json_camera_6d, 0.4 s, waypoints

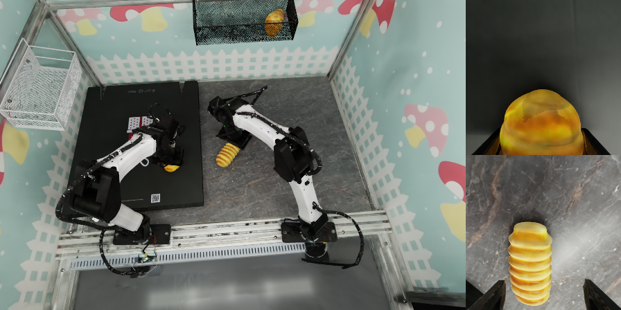R 12 -51 1013, 8 34 94, 85 46 -25, 71. L -240 23 995, 0 31 95, 100 8 -2, 67. Camera 965, 1 -46 -89
{"right": {"position": [0.012, -0.051, 1.013], "rotation": [0.518, -0.818, 0.250, 0.851, 0.464, -0.245], "gripper": 0.071}, "left": {"position": [-0.240, 0.023, 0.995], "rotation": [0.080, -0.947, 0.311, 0.997, 0.076, -0.024], "gripper": 0.067}}

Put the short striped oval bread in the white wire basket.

{"right": {"position": [0.012, -0.051, 1.013], "rotation": [0.518, -0.818, 0.250, 0.851, 0.464, -0.245], "gripper": 0.072}, "left": {"position": [-0.240, 0.023, 0.995], "rotation": [0.080, -0.947, 0.310, 0.997, 0.076, -0.023], "gripper": 0.049}}
